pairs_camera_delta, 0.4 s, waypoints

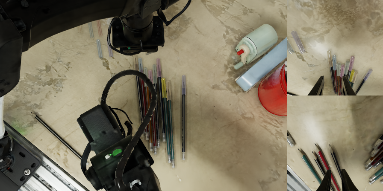R -40 143 703, -2 18 98, 85 -51 11, 19. L -10 -101 728, 1 31 95, 100 -5 1, 29. Camera 756, 0 -23 -97

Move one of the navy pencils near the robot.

R: position x=+121 y=-8 z=-6 rotation rx=+1.8 ry=+5.0 rz=+32.3 grip=+1 | L: position x=+104 y=+59 z=-3 rotation rx=-0.5 ry=+0.2 rz=+5.6 grip=+1
